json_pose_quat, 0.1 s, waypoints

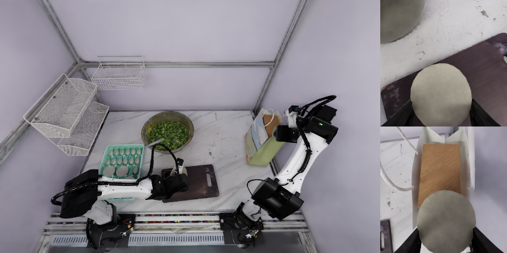R 288 -478 309, 60 -6 -80, -10 -99 -1, 61. L 197 -6 72, 65 -22 -73, -35 -94 -2, 64. Camera -131 -60 876, 64 -1 -77, -1 -100 0
{"right": {"position": [0.288, -0.478, 0.309], "rotation": [0.013, 0.946, -0.050, 0.320], "gripper": 0.061}, "left": {"position": [0.197, -0.006, 0.072], "rotation": [0.055, 0.914, -0.168, 0.365], "gripper": 0.064}}

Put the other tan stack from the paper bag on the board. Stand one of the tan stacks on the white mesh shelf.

{"right": {"position": [0.282, -0.469, 0.321], "rotation": [0.011, 0.942, -0.042, 0.334], "gripper": 0.060}, "left": {"position": [0.198, -0.008, 0.074], "rotation": [0.058, 0.914, -0.163, 0.367], "gripper": 0.062}}
